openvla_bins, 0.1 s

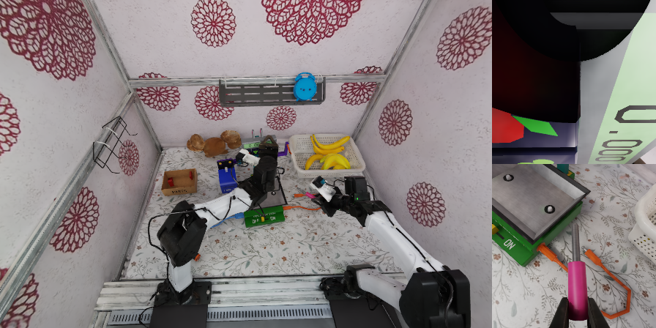R 285 141 827, -48 3 88, 66 -65 38, 15. L 87 -72 783, 11 -77 62, -3 -63 -78, 72. Camera 881, -2 -64 -77

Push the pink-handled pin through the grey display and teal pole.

130 111 122 133 125 120 0 128 128 128 128 128 128 84
